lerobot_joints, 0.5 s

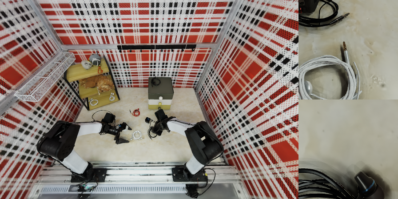R joints 29 97 48 -21 -14 -33, 285 -106 14, 19 37 -91, 89 -45 0, 32. L joints -16 100 40 -14 61 69, 232 84 49, -12 -87 -47, -99 10 6, 86. Camera -51 -69 794, 64 0 -77, -1 -100 -1
{"right_j1.pos": 28.5, "right_j2.pos": 96.8, "right_j3.pos": 48.2, "right_j4.pos": -20.8, "right_j5.pos": -13.7, "right_j6.pos": -33.4, "right_grip.pos": 37, "left_j1.pos": -15.7, "left_j2.pos": 99.6, "left_j3.pos": 39.5, "left_j4.pos": -14.2, "left_j5.pos": 60.9, "left_j6.pos": 68.6, "left_grip.pos": 99}

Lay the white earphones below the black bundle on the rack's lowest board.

{"right_j1.pos": 28.7, "right_j2.pos": 96.9, "right_j3.pos": 48.2, "right_j4.pos": -22.0, "right_j5.pos": -13.2, "right_j6.pos": -33.9, "right_grip.pos": 0, "left_j1.pos": -24.4, "left_j2.pos": 102.3, "left_j3.pos": 35.5, "left_j4.pos": 12.5, "left_j5.pos": 53.7, "left_j6.pos": 47.6, "left_grip.pos": 100}
